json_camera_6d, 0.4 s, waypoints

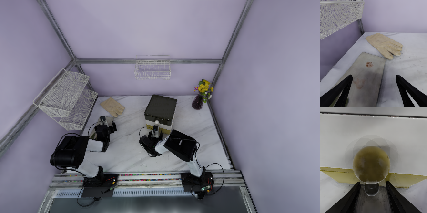R -20 197 943, 20 -49 85, 98 13 -15, 54. L -419 137 937, -33 -44 84, 95 -16 28, 95. Camera 891, 1 -63 -77
{"right": {"position": [-0.020, 0.197, 0.943], "rotation": [0.038, -0.863, -0.504, 0.979, 0.133, -0.154], "gripper": 0.054}, "left": {"position": [-0.419, 0.137, 0.937], "rotation": [-0.008, -0.884, -0.467, 0.946, -0.159, 0.284], "gripper": 0.095}}

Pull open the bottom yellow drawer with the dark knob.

{"right": {"position": [-0.023, 0.199, 0.947], "rotation": [0.060, -0.868, -0.493, 0.984, 0.135, -0.118], "gripper": 0.020}, "left": {"position": [-0.419, 0.137, 0.937], "rotation": [-0.008, -0.884, -0.467, 0.946, -0.159, 0.284], "gripper": 0.095}}
